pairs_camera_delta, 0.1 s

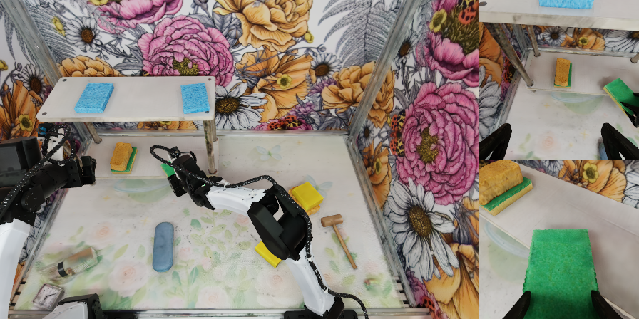R -204 55 952, -48 -16 86, 81 -44 38, 54. L -420 13 710, -9 -26 96, 99 -7 8, 93. Camera 880, 1 -64 -77

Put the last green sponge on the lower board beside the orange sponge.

R: position x=-3 y=-39 z=+13 rotation rx=+1.4 ry=+7.4 rz=+10.4 grip=-10 | L: position x=-3 y=+21 z=+12 rotation rx=-2.0 ry=-0.8 rz=-1.2 grip=+1
